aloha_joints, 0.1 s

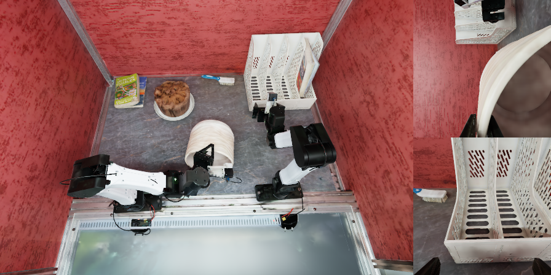R joints 4 89 21 51 7 2, 393 -306 114, 95 -9 -30, -8 -100 3, 89. L joints -90 76 33 24 -61 72, 145 -19 209, 87 -46 -16, -16 6 -99, 9. Camera -198 18 957, 46 -3 -89, -8 -100 -1
[-1.568, 1.321, 0.578, 0.418, -1.066, 1.250, 0.10, 0.061, 1.559, 0.372, 0.883, 0.128, 0.033, 1.00]

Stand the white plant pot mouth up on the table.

[-1.549, 1.234, 0.779, -0.009, -1.048, 1.007, 0.00, 0.061, 1.559, 0.372, 0.883, 0.128, 0.033, 1.00]
